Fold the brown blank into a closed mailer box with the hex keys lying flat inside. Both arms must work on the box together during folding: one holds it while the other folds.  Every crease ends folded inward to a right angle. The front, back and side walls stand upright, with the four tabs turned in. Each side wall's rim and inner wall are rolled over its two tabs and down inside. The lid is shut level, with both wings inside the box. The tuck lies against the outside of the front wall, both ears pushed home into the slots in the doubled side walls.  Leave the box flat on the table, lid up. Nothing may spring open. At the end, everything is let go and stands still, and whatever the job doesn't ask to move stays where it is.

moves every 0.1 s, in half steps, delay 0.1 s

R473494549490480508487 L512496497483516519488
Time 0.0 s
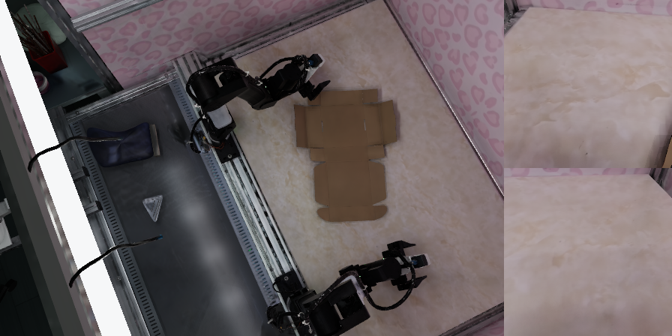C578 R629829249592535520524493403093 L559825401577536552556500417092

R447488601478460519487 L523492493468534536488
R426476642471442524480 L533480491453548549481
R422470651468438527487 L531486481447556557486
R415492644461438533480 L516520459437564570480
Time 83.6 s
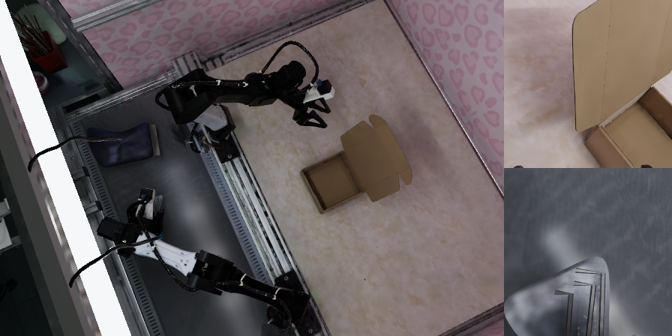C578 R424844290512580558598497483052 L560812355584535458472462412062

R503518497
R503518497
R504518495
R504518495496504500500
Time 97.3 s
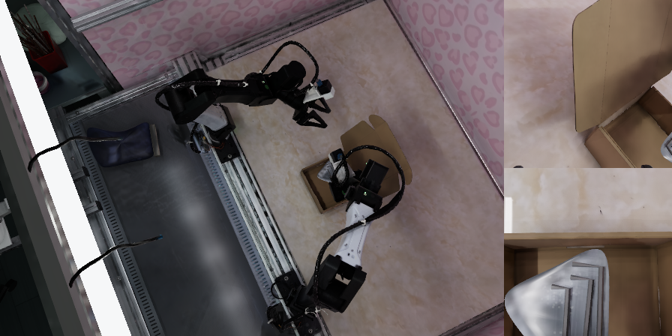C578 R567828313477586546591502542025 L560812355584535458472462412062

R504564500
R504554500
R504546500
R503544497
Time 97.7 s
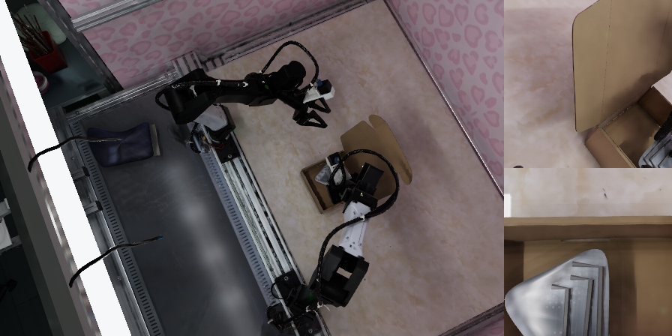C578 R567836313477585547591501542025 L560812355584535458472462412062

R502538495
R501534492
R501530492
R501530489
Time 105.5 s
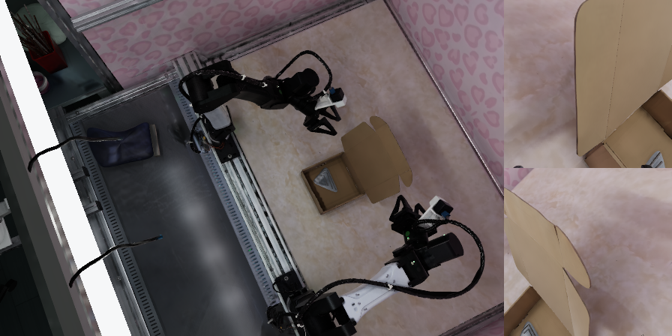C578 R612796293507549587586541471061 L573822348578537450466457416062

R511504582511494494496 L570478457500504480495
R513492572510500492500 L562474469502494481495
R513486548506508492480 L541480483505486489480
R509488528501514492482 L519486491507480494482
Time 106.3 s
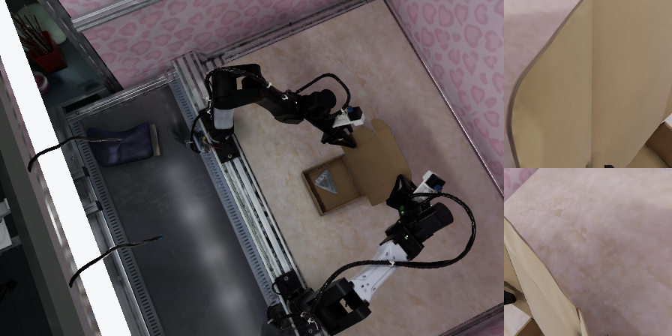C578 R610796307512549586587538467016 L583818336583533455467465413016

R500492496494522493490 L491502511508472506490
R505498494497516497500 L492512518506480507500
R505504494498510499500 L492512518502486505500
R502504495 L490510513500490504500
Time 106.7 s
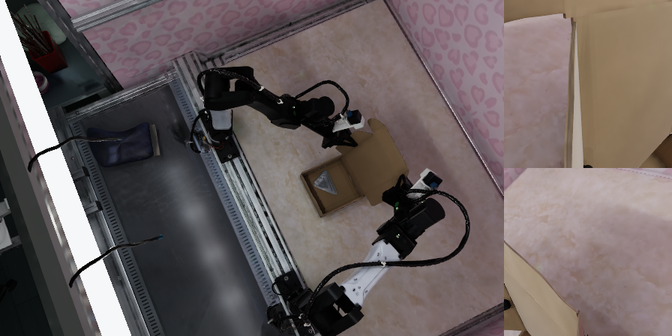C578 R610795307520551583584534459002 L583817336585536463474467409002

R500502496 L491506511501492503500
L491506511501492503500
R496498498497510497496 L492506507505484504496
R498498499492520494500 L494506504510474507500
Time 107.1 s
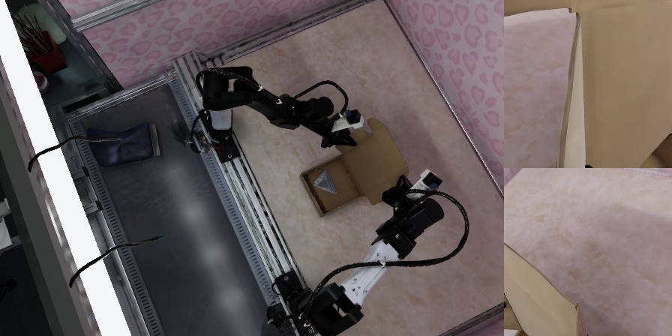C578 R609796307521552583584534457000 L582817336586537465477469408001

R497496501486532492500 L495504502516462509500
R499496502482540492500 L497506501519454511500
R500496500480546491500 L499506502523450513500
R502496501478548490500 L502504501524448515500
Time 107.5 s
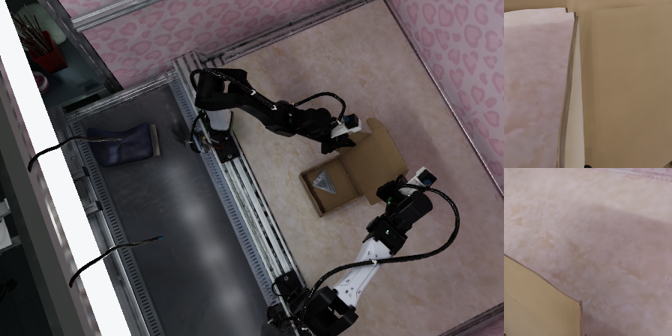C578 R608795307538557573577524441000 L581817336590542488498477403001

R502496501477548492500 L504506502524448515500
R501496503477548492500 L504504502525448513500
R503498503478548490500 L506504501526450514500
R507502508478548490500 L506506501526452514500
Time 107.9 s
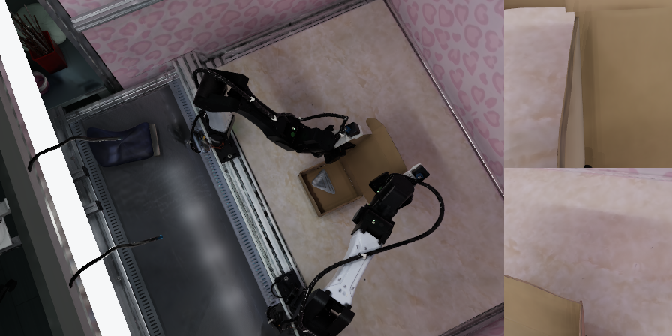C578 R607794307557562555562512422000 L581817335587547517525489404001

R508506506479544493500 L504506500525456513500
R506506507481540494500 L501508498523460513500
R505506504485530495500 L499508497519472511500
R502504505489522495500 L497508497516480509500
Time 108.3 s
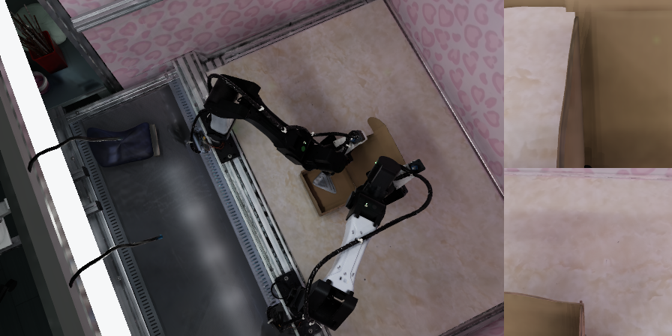C578 R607794308569563535545501411000 L582816335578548540545501411001

R502504505495514498500 L497508497510490507500
R504504506496508498500 L500508496508494506500
R506504507 L502508496506498505500
R507502508 L504506495505498504500
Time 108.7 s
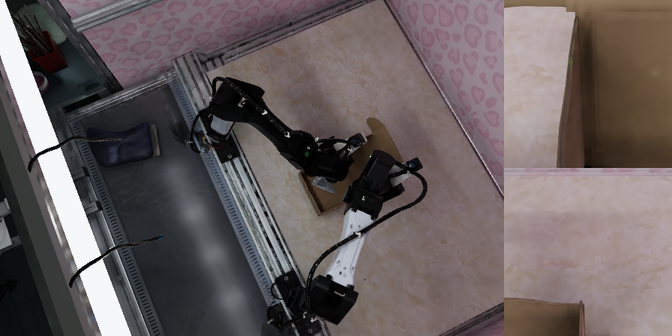C578 R607794307570564532541500409000 L581817335576548545549504413001

R507502508 L506506496
R506500507 L506506496
R503500503 L504506495
R500498504 L502506496
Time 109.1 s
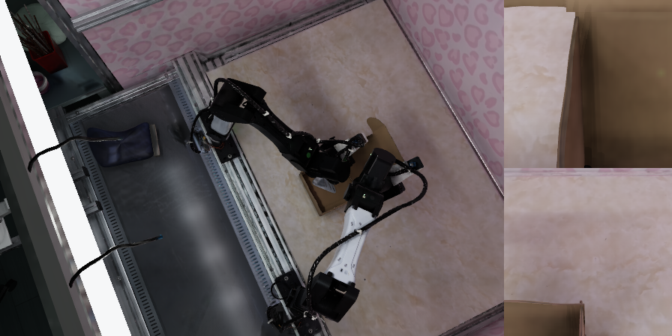C578 R608795308571564529539498408000 L582817335575548546551505414001

R498498504 L500504496
R498498504 L500504496
R498498504 L500504496
R498498504 L500504496
R498498504 L499504497
R498498504 L499504497
R498498504 L499504497
R498498504 L499504497
R498498504 L499504497
R498498504 L499504497
R498498504 L499504497
R498498504 L499504497
L499504497
R498498504 L499504497
L499504497
L499504497
hold
R498498504500498500514 L496502498501502503514
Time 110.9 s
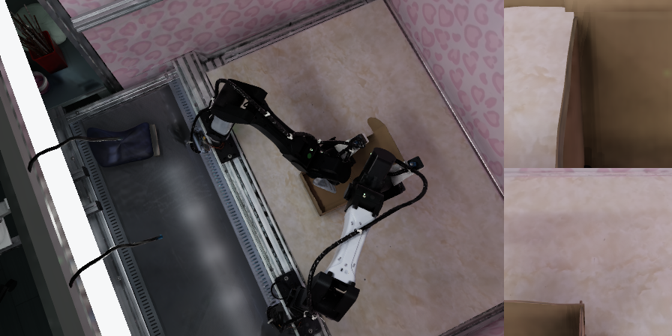C578 R608795308571564529539498408000 L582817335574548547551505414001

R497498501500498500513 L496502498501502503513
R491488496500500500518 L487492494498500499518
R488488479499504502509 L479478502494490493509
R477474470497506503508 L468466498493488490508
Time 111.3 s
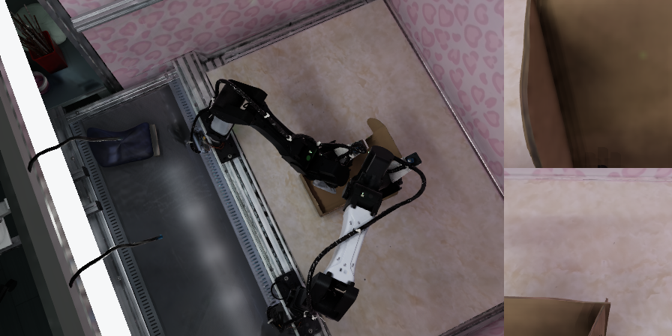C578 R606793311571563533543499410021 L580819331574551543543512411021

R469464462497508503500 L460454497492486488500
R470456455497510501500 L462440502490484482500
R480460451500512500500 L470440513489480480500
R488470449497514501500 L476444520489478480500
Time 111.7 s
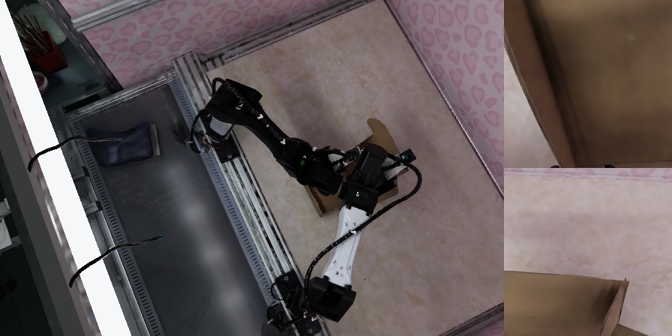C578 R600787311569563536546500411024 L574817326574553541540514409024

R492478450496516500500 L481450522491478481500
R493482453496516500500 L485450519491480481500
R493482453496514498500 L487446518490480478500
R496482452498514499500 L490444517490480478500
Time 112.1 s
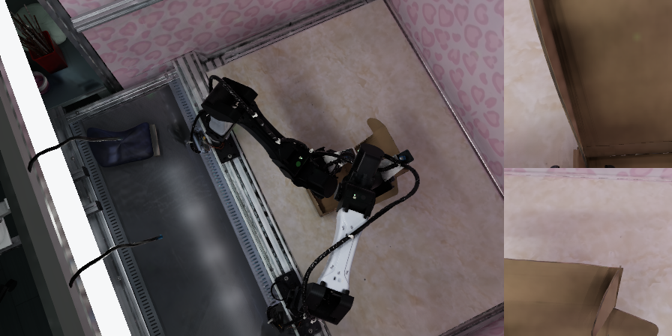C578 R597785310568564535546499411024 L570817326573554542540515410024

R497478453498514499500 L490442517488480477500
R496478456498514499500 L493442516488480477500
R499482458498514499500 L496444518488482477500
R503488460498514499500 L500448520489482475500
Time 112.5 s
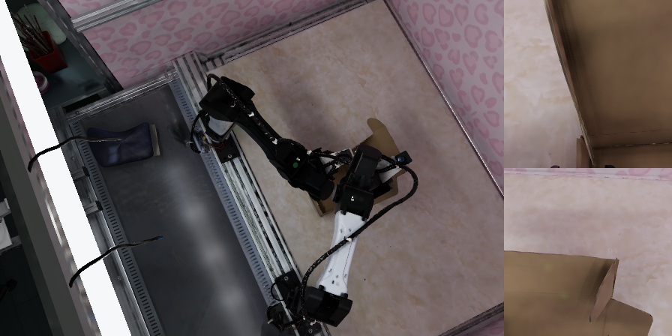C578 R595783309568564535546499411024 L568815325573554542541515410024

R507492459499516497500 L503452521491482476500
R508492462499516497500 L505454522490482478500
R508492462499514497500 L505456522490482478500
R508492462499514497500 L505456522490482478500
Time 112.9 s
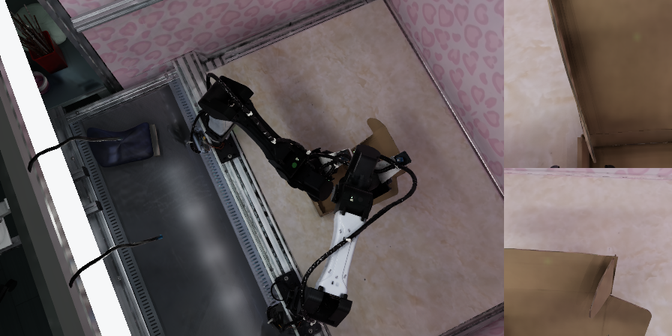C578 R595783308569564534545499411024 L568814325573553543542514410024

R508494468498512499500 L506460520489484480500
R506502476496510498500 L507470514491488485500
R506510487496506500500 L506484507493492490500
R504510495 L505494504498496495500
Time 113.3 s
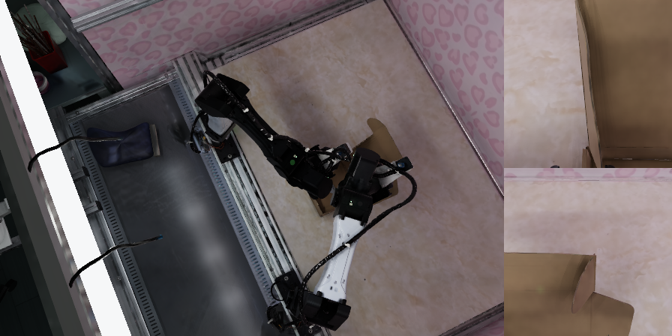C578 R596781304571563531541499409024 L568809326575549545548507412024

R503510497 L503502503
R500510500 L504502502
R500510500 L502504501
R501506503 L500506500
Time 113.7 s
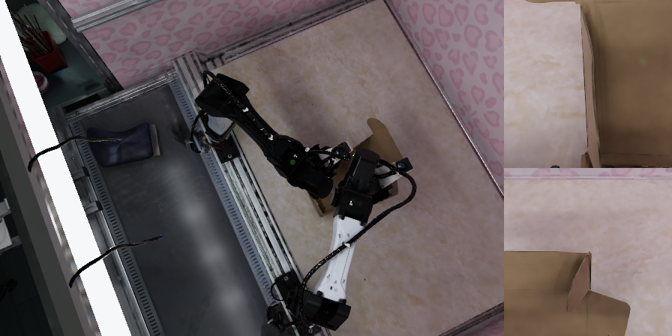C578 R595781304571563530540498409024 L569808327575548545549506413024

R501502503 L500506500
L498506499
L498506499
L497506501
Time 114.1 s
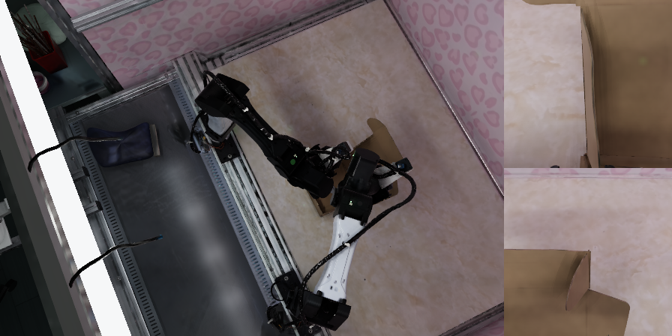C578 R596782304571564530540498408024 L569809327575548545549506413024

L497506501
L497506501
L497506501
L497506501
L497506501
L500504500
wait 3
R505524504501498498519
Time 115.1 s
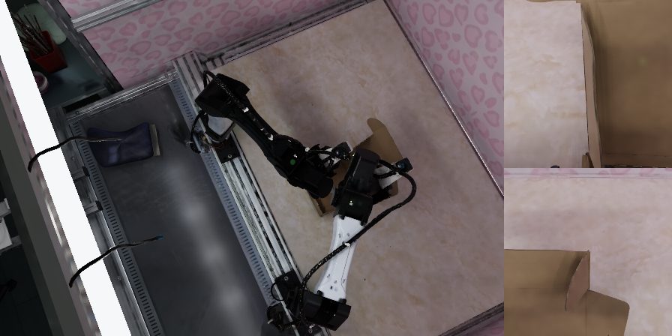C578 R596782304571564530540498408024 L569809327575548545548506413024

R511548505504496495519
R509546504504496495509
R518528508506496496500
R526496521513496495500
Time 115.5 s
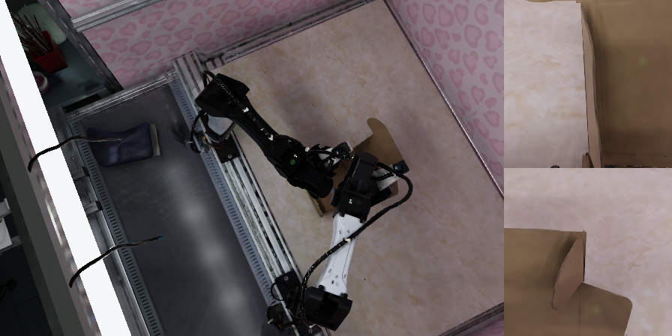C578 R597791303571564528541495409043 L569809327575548545549506413024

R527496519511498494500
R523510517505496498500
R518518519
R516522518
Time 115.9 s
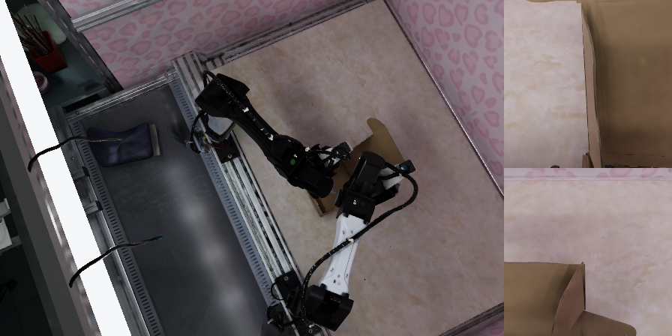C578 R602790305573561531540498408043 L569809327575548545549506413024

R513518515
R511514514
R512512512
R508512510502496501484
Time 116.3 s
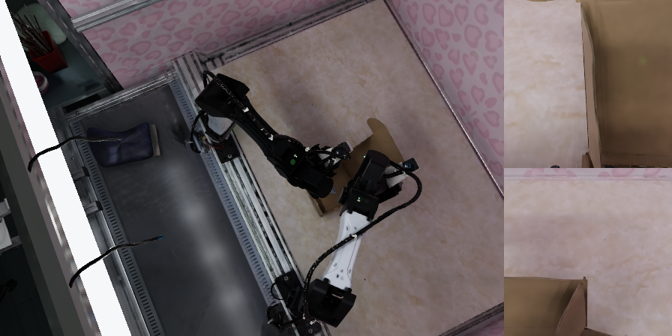C578 R605793307573562531540498408043 L569809327575548545548506413024

R506510507502496501484
R503508503502496501476
R500508500500496500484
R498508499500498500488
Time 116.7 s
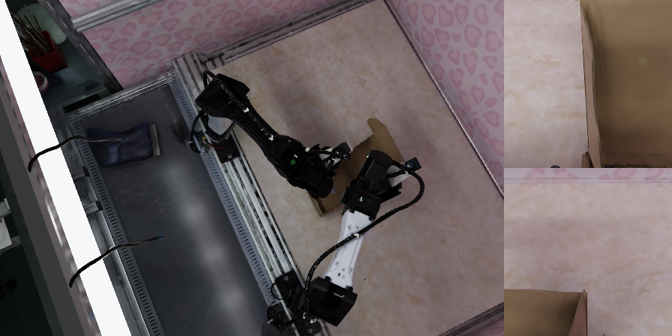C578 R606793307573561531540499409012 L569809327575548545548507413024

R497506501500498500495
R497504501500498500492
R497504501
R496504500
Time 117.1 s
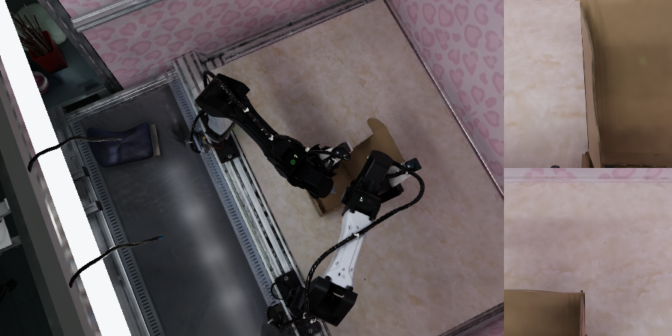C578 R606793307573561531540499409000 L569809327575548545548507413024

R496504500
R496504500
R496504498
R496502498
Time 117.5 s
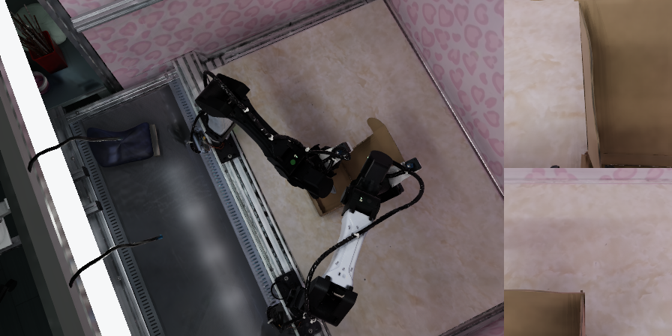C578 R607793307573561532541499409000 L569809327575548545548507413024

R497502497
R497502497
R497502497
R497502497
R497502497
R497502497
R497502497
R497502497
R497502497
R496502498
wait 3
R501502498499500502516
R501502498499500502516
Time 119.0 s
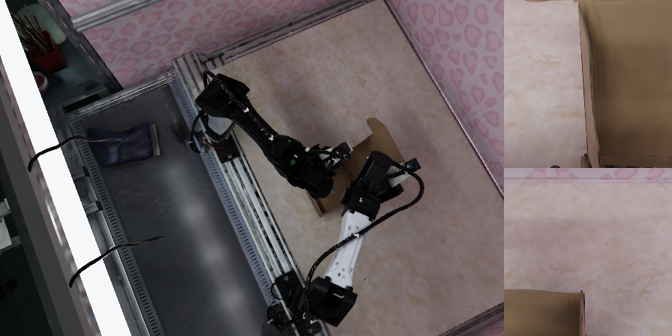C578 R606794307572561532541499409004 L569809327575548545548507413024

R500500500500500500511
R504490506
R506488507506500496500
R507488508506502496500
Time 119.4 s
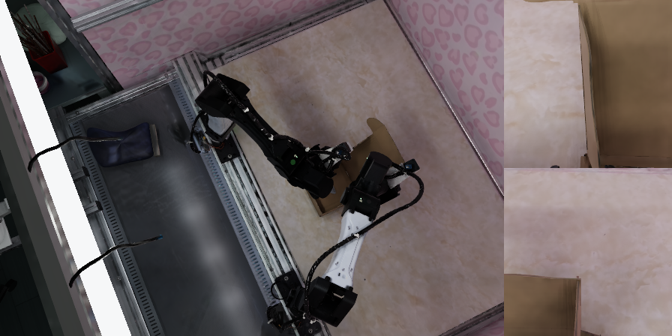C578 R605795306571564531542497409016 L569809327575548545548506413024

R506488507506502496516 L518514508500500496516
R506488507506500496516 L536528517501502492516
R497480501504500495514 L550538525501502492506
R486472496503500497506 L552544526
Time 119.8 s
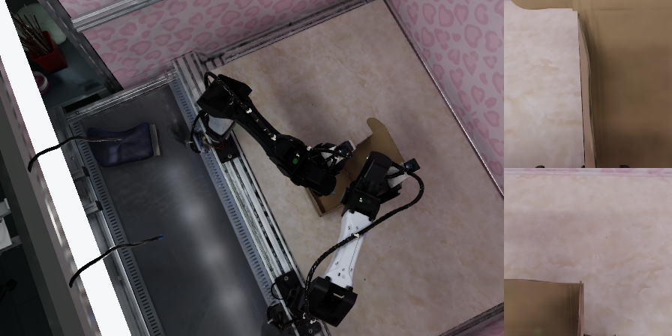C578 R606795307571562532542499409034 L573812330576546547550506413040

R475460487501502498506 L551532519499506497493
R467450481 L544524514497506497494
R473454483 L528516506499506497500
R476456480 L513512500499506497487
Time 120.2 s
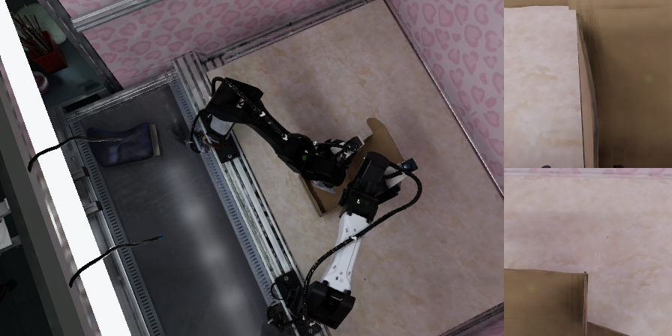C578 R602790306571562533543499410040 L580816334576546547550506414033

R477464478 L502508495500506500487
R476466480 L499508497500504500493
R478466481 L496510500
R482466481 L496510500
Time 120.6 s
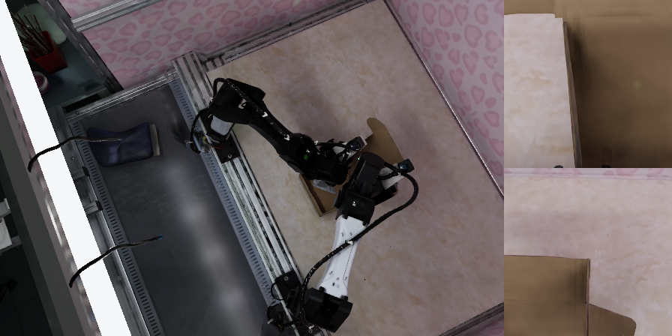C578 R599787305571562533543498410040 L581816333577545545548505413021

R484468482 L495508502
R485470484 L496506500
R487472485 L497502501
R489474486 L499498502498500499489
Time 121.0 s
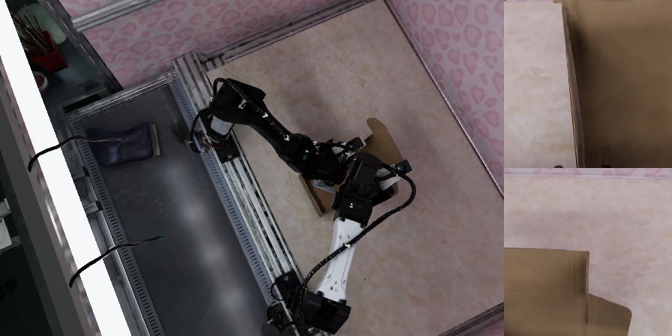C578 R597785304571562532543498410040 L581817333577545545548506412021

R489474486 L499498502500500500489
R492476488 L499496502500500500491
R494478489 L499496502
R498478490 L499496502
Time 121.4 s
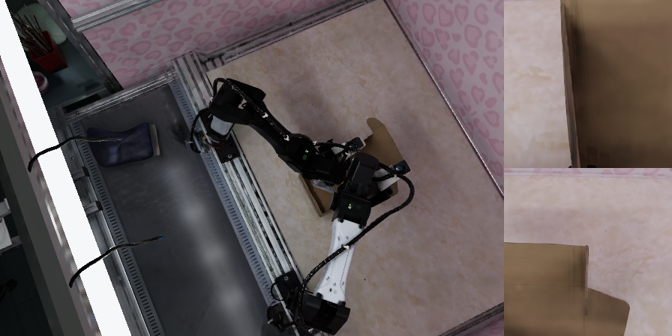C578 R596784303571563532542498409040 L581817333577546545548506412003

R498480490
R497480492
R497480492
R499482493 L499496502500500500496
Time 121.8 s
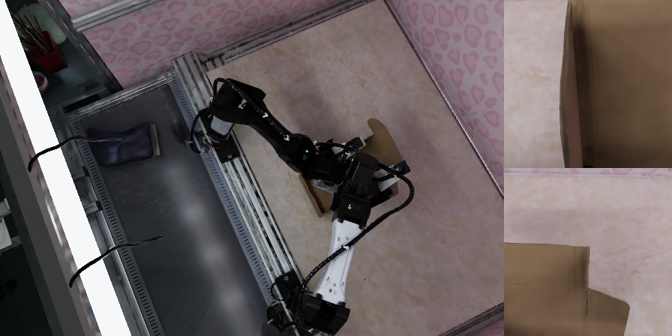C578 R595783302572562532542498409040 L581817333577546545548506412003

R500488496
R500496496
hold
hold
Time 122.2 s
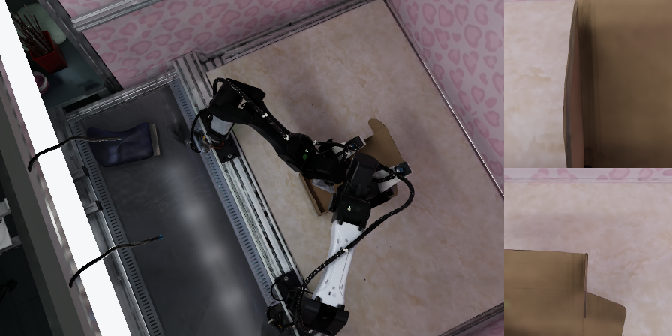C578 R595781302572561531541498409040 L581817333577545545548505412001

hold
hold
hold
hold
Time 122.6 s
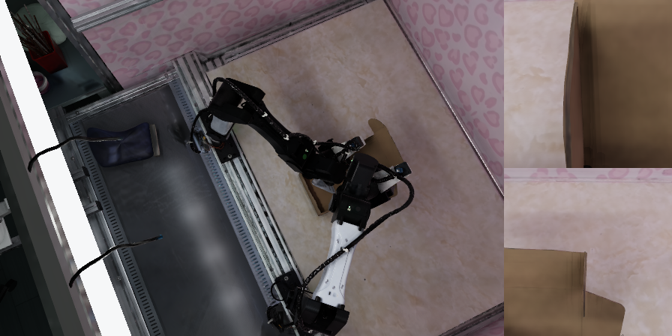C578 R595782302572562531541498409040 L581817333577546545548505412001

L500500500500500500516
L500500500500500500516
L500500500501500498512
hold
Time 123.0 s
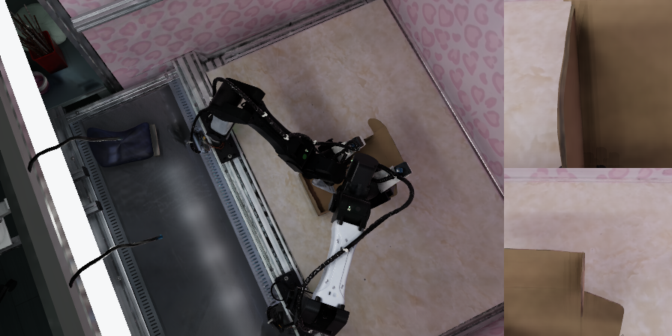C578 R595782302572562531541498409040 L580817333577546545547506412016

hold
hold
R501520492506488501500 L503498499497500497516
R502536481515478500500 L503498499497500497516
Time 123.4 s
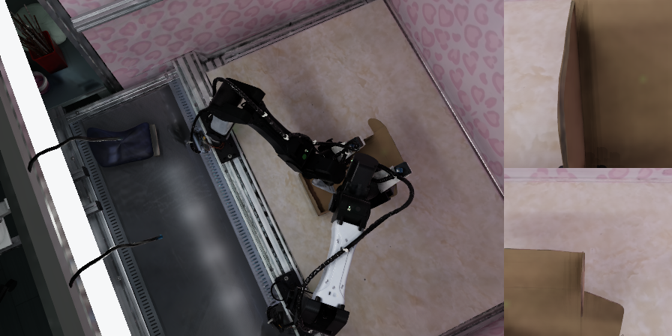C578 R595782302572561532541499409040 L580817333577546545547506412024

R504568462528458502509 L490492493499500497514
R507576459541442501509 L480484486498500499506
R506580468551428499510 L465478480498500499506
R500570487559418496506 L454476477
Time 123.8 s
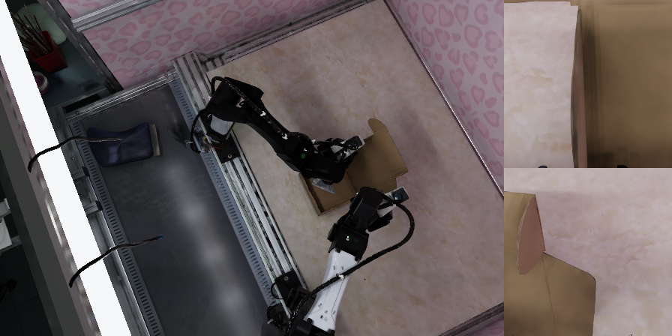C578 R597800286563560549554511416051 L579815333578545544547504412038

R493562501562410493509 L434472470
R484556501564404490506 L421470471505496504500
R475528511558412484505 L449460512493520506506
R467508516550422481500 L483450556482544505506
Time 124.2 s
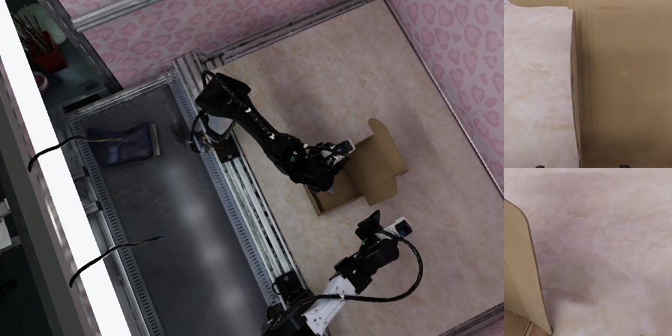C578 R601818277543548576572533438060 L570809326580545539543502410042

R463476527538440480500 L512440589473564505509
R468468523526458481500 L532434574468582503507
R475472517516472485500 L541440536468600503509
R481488509510482492500 L536454517466612507506
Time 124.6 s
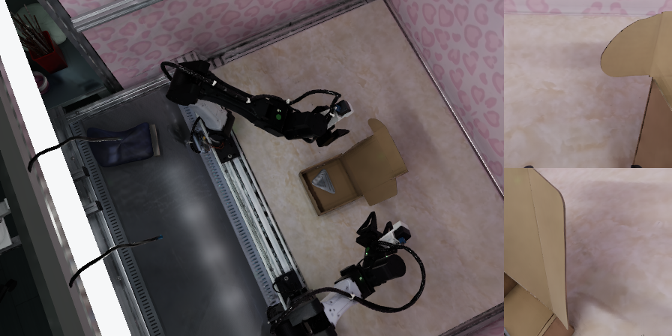C578 R598815281529534590585535460061 L571798351586549515525486404054

R485498504507486494500 L532446502465616504508
R488502501504490495500 L528438497462614500506
R489508499503492499500 L512460475469592501500
R492510499 L494482451478566501500
